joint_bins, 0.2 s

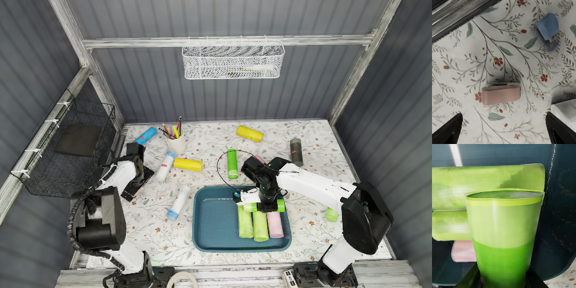R joints 41 96 69 -64 3 -46, 220 -122 96, 1 -4 -100, 100 -5 1, 40. L joints 5 94 60 -43 -16 -51, 326 384 77, 19 29 -94, 86 -51 2, 94. Camera -123 50 893, 63 0 -78, -2 -100 -2

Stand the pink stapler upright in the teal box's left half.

128 130 125 133 128 127 58 128 128 129 128 128 128 247
